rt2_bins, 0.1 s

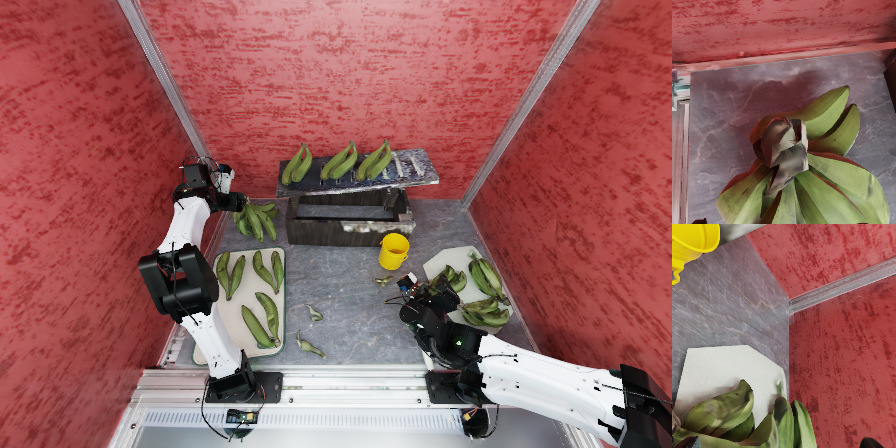R 241 -235 168, 91 -36 -20, 0 -49 87, 65. L 537 419 207, 71 -8 -70, -12 -99 -2, 58. Camera -51 59 797, 63 -1 -77, 0 -100 1

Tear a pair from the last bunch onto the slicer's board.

0 128 128 128 128 128 128 71 134 127 124 128 127 128 93
